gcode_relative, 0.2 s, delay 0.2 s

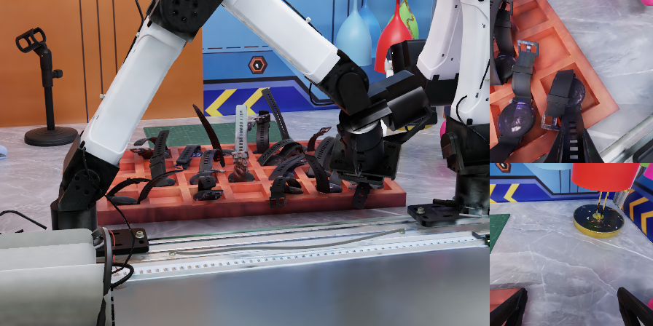R 374 -317 82, 91 -15 -40, -14 -99 4, 96. L 88 -164 48, 60 -34 -73, -53 -85 -3, 20. Camera -1071 299 471, 93 -21 -30, -22 -98 0

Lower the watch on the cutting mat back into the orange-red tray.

T2 G91 G1 X-0.4 Y-0.2 Z-1.0 A0.2 B0.1 C-0.2 S17.2
